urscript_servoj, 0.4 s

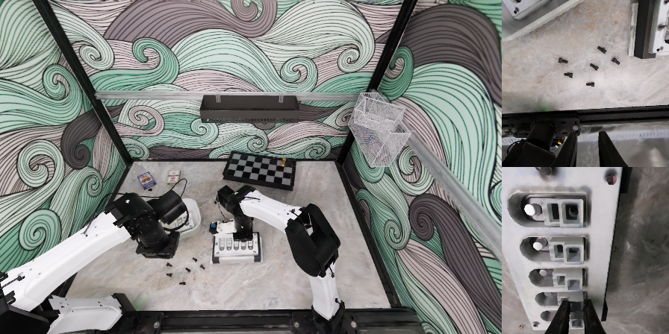R joints 45 113 87 -65 -1 -47, 259 -45 78, -1 0 -100, 100 2 -1, 14. L joints -40 73 72 -87 0 -38, 149 178 194, 3 -2 -100, -5 -100 1, 20. Camera -123 -65 854, 69 -1 -72, 0 -100 1
servoj([0.7785, 1.9741, 1.5212, -1.1363, -0.0100, -0.8148]) # right
rq_move(215) # right
servoj([-0.6958, 1.2739, 1.2505, -1.5204, -0.0061, -0.6589]) # left
rq_move(198) # left

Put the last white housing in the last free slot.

servoj([0.7771, 1.9773, 1.5273, -1.1391, -0.0100, -0.8162]) # right
rq_move(175) # right
servoj([-0.7344, 1.1432, 1.0233, -1.2976, 0.0338, -0.3289]) # left
rq_move(199) # left
